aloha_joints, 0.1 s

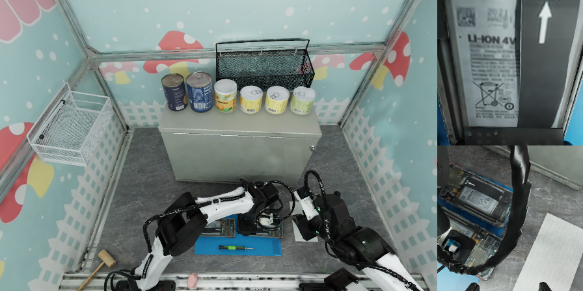R joints 27 41 39 -47 1 1, 206 -208 165, 59 27 -76, 42 -91 0, 40. L joints -59 126 96 -62 -2 36, 222 -37 24, -1 5 -100, -100 6 1, 57. Camera -91 35 908, 62 3 -78, 2 -100 -3
[-1.026, 2.192, 1.677, -1.088, -0.033, 0.635, 0.61, 0.468, 0.718, 0.681, -0.821, 0.018, 0.015, 0.43]

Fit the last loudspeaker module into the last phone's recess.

[-1.024, 2.189, 1.675, -1.086, -0.024, 0.636, 0.77, 0.468, 0.718, 0.681, -0.821, 0.018, 0.015, 0.43]
